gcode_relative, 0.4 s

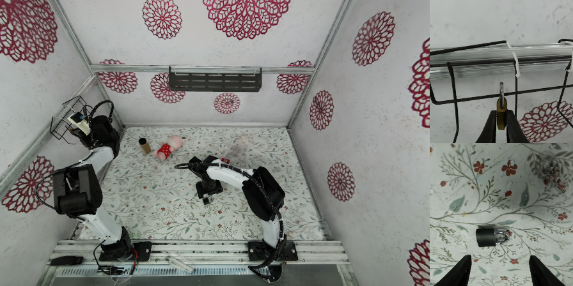R 233 -40 63, -1 -1 -100, 29 -96 1, 65. L 409 549 307, 19 98 -1, 98 -19 -1, 11. Camera -135 -57 878, 65 -1 -76, 0 -100 1

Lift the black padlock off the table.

T1 G91 G1 X0.0 Y0.0 Z0.0 A0.0 B0.0 C0.0 S65.7
T2 G91 G1 X-2.9 Y-4.7 Z0.0 A-0.3 B0.1 C1.0 S0.0
